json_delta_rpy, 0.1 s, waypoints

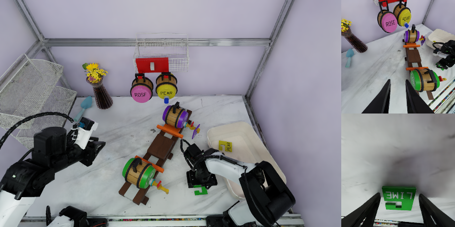R 169 -194 13, -2 -1 -100, 8 -100 1, 74. L 225 198 299, 71 -42 -57, -51 -86 0, 29. Camera -126 -55 884, 64 -1 -77, -2 -100 0

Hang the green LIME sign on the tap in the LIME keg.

{"right": {"position": {"x": 4.5, "y": 1.4, "z": -1.5}, "rotation": {"roll": 0.7, "pitch": -0.5, "yaw": -0.6}, "grip": 0.36}, "left": {"position": {"x": 0.4, "y": 0.3, "z": 0.8}, "rotation": {"roll": 0.2, "pitch": 0.7, "yaw": 0.0}}}
